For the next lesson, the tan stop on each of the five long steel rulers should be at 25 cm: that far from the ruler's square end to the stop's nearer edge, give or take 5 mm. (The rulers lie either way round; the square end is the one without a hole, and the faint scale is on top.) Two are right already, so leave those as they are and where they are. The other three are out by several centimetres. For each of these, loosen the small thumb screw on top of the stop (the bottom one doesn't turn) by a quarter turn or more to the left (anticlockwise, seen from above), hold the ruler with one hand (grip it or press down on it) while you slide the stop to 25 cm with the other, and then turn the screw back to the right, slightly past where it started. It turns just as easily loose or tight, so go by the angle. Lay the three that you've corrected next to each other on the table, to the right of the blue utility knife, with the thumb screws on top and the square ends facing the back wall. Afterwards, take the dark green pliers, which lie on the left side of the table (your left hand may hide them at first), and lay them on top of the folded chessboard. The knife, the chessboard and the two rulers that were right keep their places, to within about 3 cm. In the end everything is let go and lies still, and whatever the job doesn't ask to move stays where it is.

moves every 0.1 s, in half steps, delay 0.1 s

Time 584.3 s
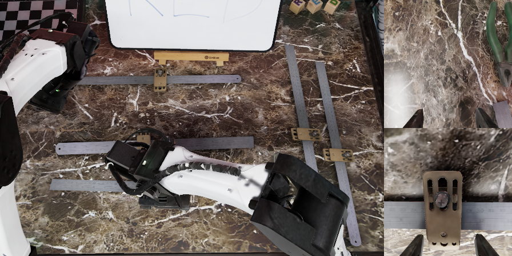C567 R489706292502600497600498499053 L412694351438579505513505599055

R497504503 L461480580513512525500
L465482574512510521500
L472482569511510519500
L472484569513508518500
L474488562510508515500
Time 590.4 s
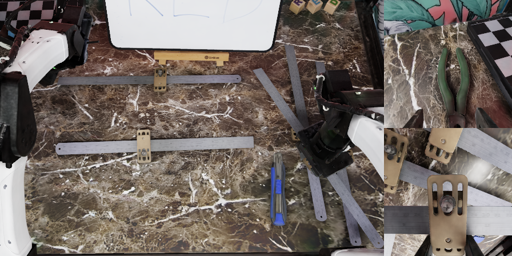C567 R568690309500600492544493410031 L400696372421558517522501598055

R584490560513528500490
R584490560512528498490
R586494561512528498490
R586496558512528498490
R587496560510528497490
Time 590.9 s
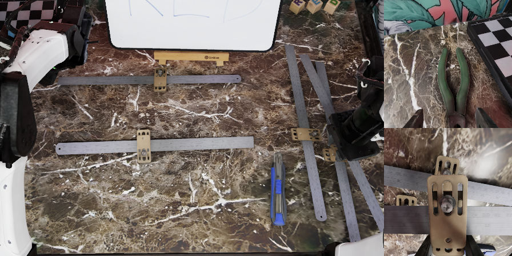C567 R584692317498600493523494403031 L400696372421558517522501598055

R563492546510520497490
R555504553510518497490
R552516555510518497490
R557526564510520497490
R550516552512516495490
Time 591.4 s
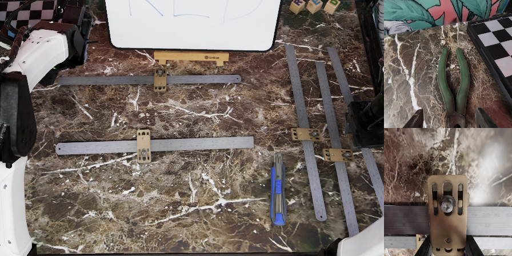C567 R594696324497600493511493401031 L400696372421558517522501598055

R533514545512512495490
R519512541512506495490
R516518541512506495490
R517512535510504497490
R514508532512504495490
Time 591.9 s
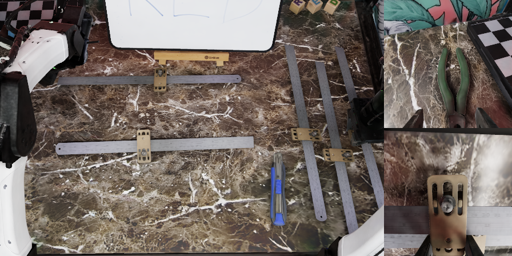C567 R598702329497600493505493400031 L400696372421558517522501598055

R513506528512504495490
R512508527510504497490
R510510521509502498490
R509514516506502498490
R507510515507502496490
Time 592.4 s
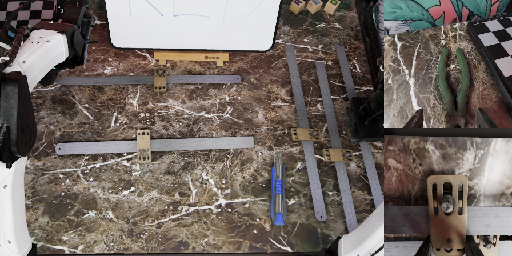C567 R599705331498600495505495400031 L400696372421558517522501598055

R506510510506502498490
R506512508506502498490
R505508506
R504506505
R505502503
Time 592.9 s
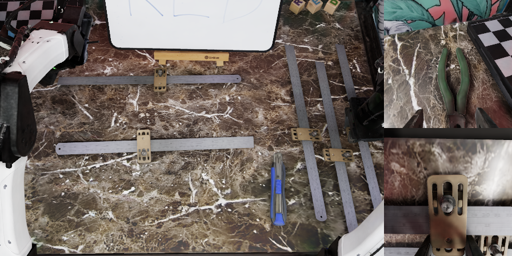C567 R599707332498600497504497400031 L400696372421558517522501598055

R504502502
R503502503
R504502502
hold
hold
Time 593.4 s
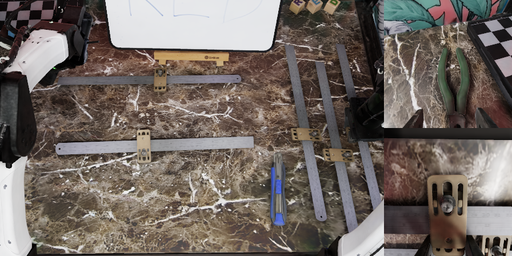C567 R600707332499600498504498400031 L400696372421558517522501598055

hold
R503500500500500500514 L493508511504498499495
R503500500500500500514 L486516520509498498495
R503492503502500499513 L479530525510496499500
R503486503504500499500 L477540525509496498500
R502476506507500496500 L481540518504498499500
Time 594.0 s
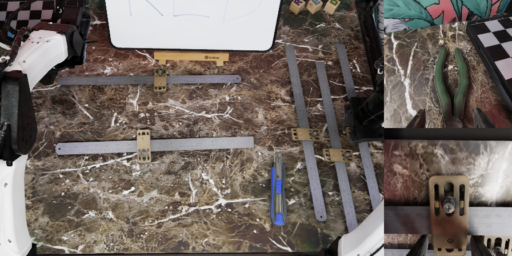C567 R600707333499600498504498400044 L398699374421558517520499598051

R504466507510500497500 L492534512500500500500
R505448512516500494500 L498526510
R507436515519500492500 L498520507
R506444513516500494500 L500514506500502500500
R505450512513500494500 L498510504
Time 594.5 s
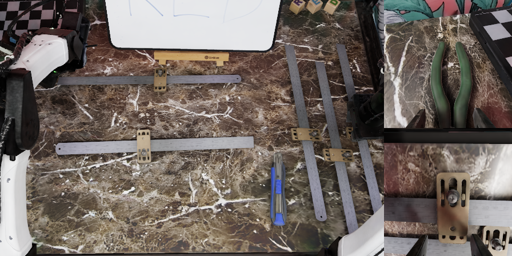C567 R600703334501600504504504400044 L396704375420558516519499598051

R505458509512500495500 L498512501
R505456509512500495500 L498512501
R506454510513500494500 L498512501
R505456509512500495500 L498514501
R505460509512500495500 L497514500
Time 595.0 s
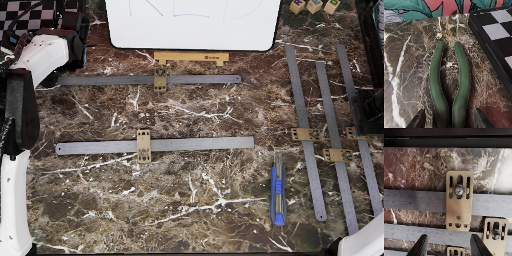C567 R600698335503600509504509400044 L396705375420558516519499598051

R505460509512500495500 L497514500497500500500
R505462509512500495500 L497512500
R504466507510500497500 L497512500
R504472507507500496500 L497508500
R502476506506500498500 L497504500
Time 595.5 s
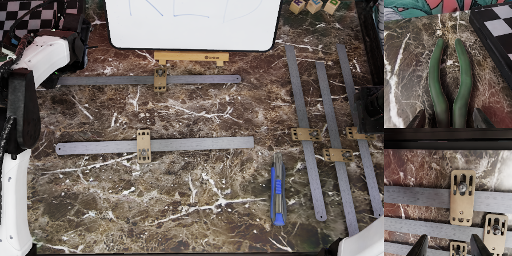C567 R601695336504599512504512401044 L396706375420558516519500598051

R502478506506500498500
R504478505506500498500
R502478506506500498500
R502478506506500498500
R502484506
R503490503
R503494503
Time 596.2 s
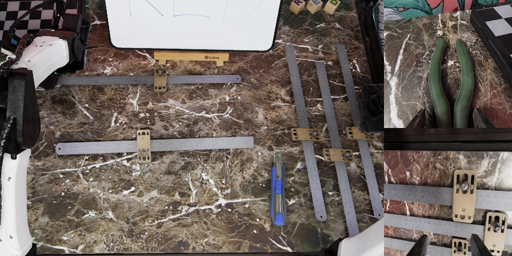C567 R601693336505599515504514401044 L396707375420558515519500598051

R501496502
R501496502
hold
hold
L502500499500500500460
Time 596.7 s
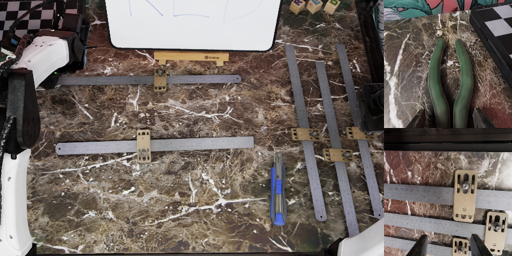C567 R601692336505599515504515401044 L396707375420558516519500598051

L502502499500500500460
L502502499497500500468
L502502499499500498468
L502500499500500500468
hold
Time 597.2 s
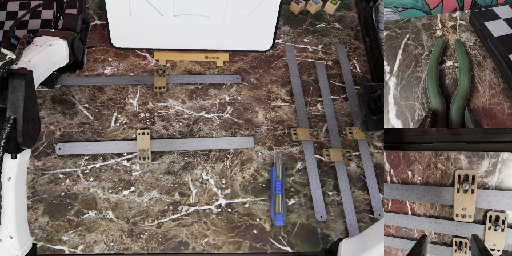C567 R601692337505599515504515401044 L396707375420558516519500598034

hold
L502494499
L502486499498500501490
L502474499500500503490
L502462499500500506490
L500440503502500509490
L500418506505500512490
L497388537510510515490
L498366562514518520490
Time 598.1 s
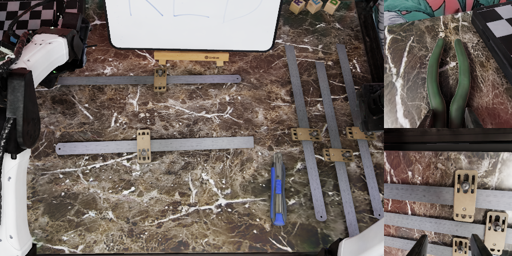C567 R601692337505599515504515401044 L396705375420559514520504598034

L498370588514528520490
L498378606517534517490
L497394608519536513490
L496414610518536509490
L499432613515538503490
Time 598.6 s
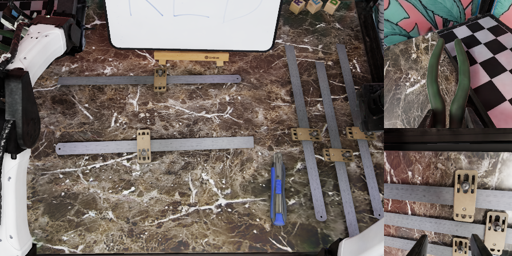C567 R601692337505599515504515401044 L397696387421555528537507593034

L497442615516536500490
L497458586514526501490
L500486565510520499490
L503496553507514496490
L504494554510512494490
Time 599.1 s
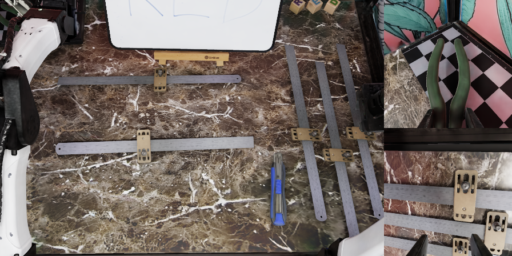C567 R601692337505599515504515401044 L397695401428557541553506585034

L501480544515508496490
L499476533513504497490
L496474529514500498490
L498480528513500497490
L495478522513500497490
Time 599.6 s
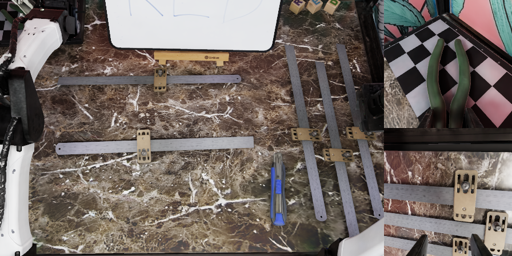C567 R601692337505599515504515401044 L397699405432559543556506582034

L496484517510500497490
L496490517510500497490
L497492518509500495490
L497496518509500495490
L497502518506500495490
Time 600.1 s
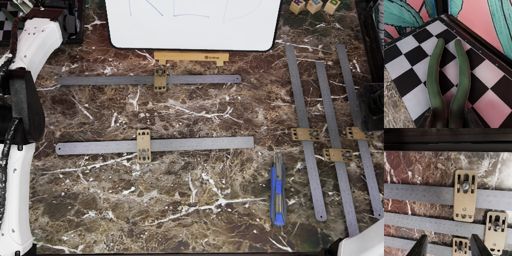C567 R601692337505599515504515401044 L397699406432559544557504582034

L498502513506500495490
L499500511506500495490
L501500507505500496490
L500500506
L500500506
L501500507
L501500507
L500500506
L500500506
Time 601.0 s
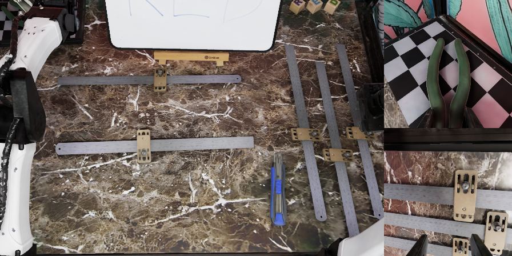C567 R601692337505599515504515401044 L397699407432559544556503583034

L501500504
hold
hold
hold
L501500502500500500518
L501500502500500500518
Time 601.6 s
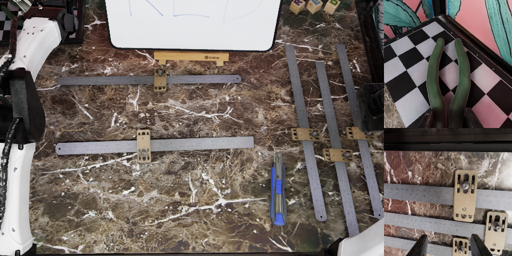C567 R601692337505599515504515401044 L397699408433559545556501583034

L500500500500500500516
L500494500
L500490500
L499490498
L499490498
L499492498
L500484500
L498474501504500502500
L498464501507500502500
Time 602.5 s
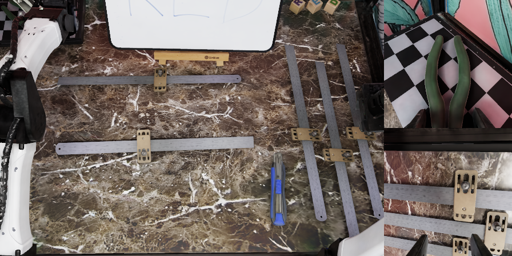C567 R601692337505599515504515401044 L397700408434560545557501582050

L500452503508500501500
L500432506514498501500
L500408506517498501500
L502376487521500500500
L505354469524500501500
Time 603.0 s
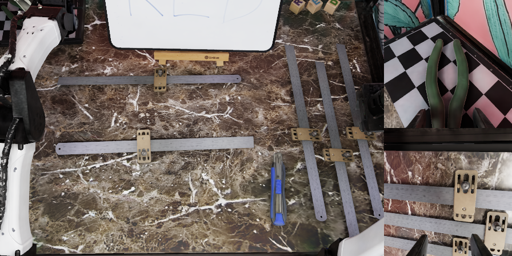C567 R601692337505599515504515401044 L397697408434559546557500582050

L506372461521498500500
L505398472521498500500
L505440478514498501500
L506474476507500502500
L508480478
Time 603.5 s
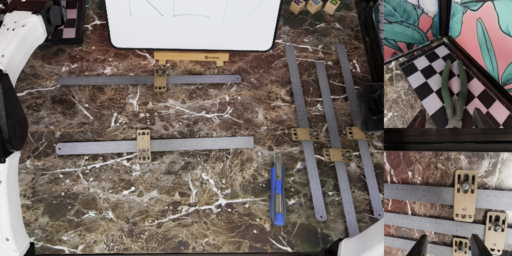C567 R601692337505599515504515401044 L397681402434556550556493582050

L509468482507500502500
L508452485511500501500
L510446487511500501500
L508452485511498501500
L508460491511498501500
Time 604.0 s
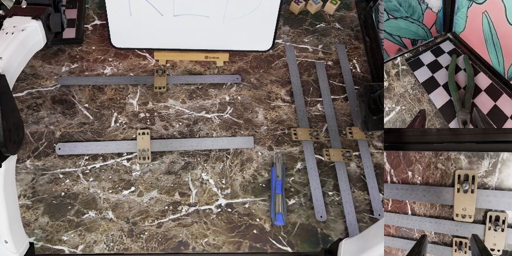C567 R601692337505599515504515401044 L397682398434557549556495582050

L508468494508500501500
L506470495507500502500
L506468498507500502500
L506468498507500502500
L506468498508500501500
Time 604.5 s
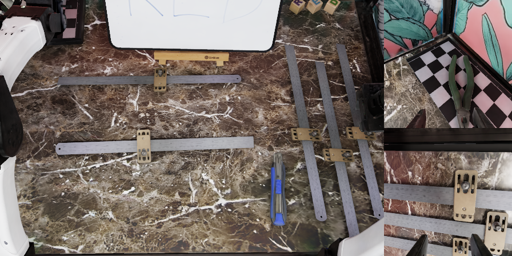C567 R601692337505599515504515401044 L397680398434556549556494583050

L505470496507500502500
L503478497507500502500
L500490500
hold
L500508500
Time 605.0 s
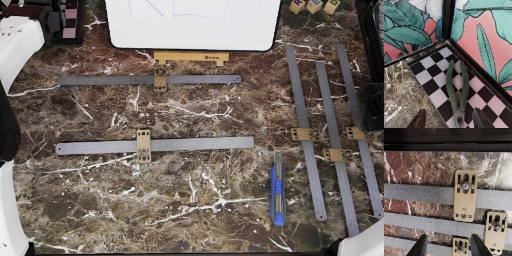C567 R601692337505599515504515401044 L398675397433553552556490582050

L500508500
L500510500
L500508500
L500508500
L500508500
